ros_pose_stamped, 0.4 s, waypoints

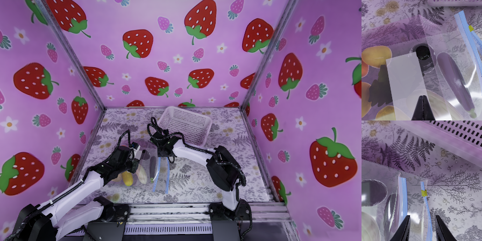R 301 27 105, 40 18 -90, 13 -98 -14, 34. L 245 189 101, 55 -24 -80, -39 -92 1, 0. Camera -110 -59 900, 63 -1 -78, -1 -100 0
right_pose: {position: {x: 0.3011, y: 0.0271, z: 0.1049}, orientation: {x: -0.973, y: -0.049, z: -0.210, w: 0.081}}
right_gripper: {position: 0.0340}
left_pose: {position: {x: 0.2447, y: 0.1889, z: 0.1012}, orientation: {x: 0.929, y: -0.188, z: 0.311, w: 0.067}}
left_gripper: {position: 0.0000}

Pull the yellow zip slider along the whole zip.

right_pose: {position: {x: 0.3134, y: 0.0300, z: 0.0867}, orientation: {x: -0.973, y: -0.048, z: -0.210, w: 0.081}}
right_gripper: {position: 0.0339}
left_pose: {position: {x: 0.2410, y: 0.1901, z: 0.0944}, orientation: {x: 0.934, y: -0.189, z: 0.298, w: 0.064}}
